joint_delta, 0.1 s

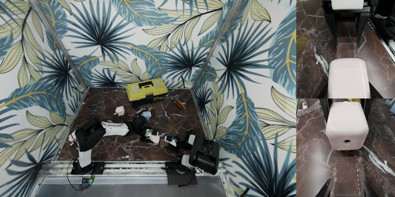R joints -24 80 17 -37 -52 -104, 151 -226 27, 22 77 -60, 96 -27 0, 47. L joints -55 113 61 2 37 36, 179 -126 61, -21 -76 -61, -96 26 0, 53. Camera -99 -65 896, 62 -2 -79, -1 -100 2

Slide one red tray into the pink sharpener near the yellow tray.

R514503502508499511493 L500500500500500500493
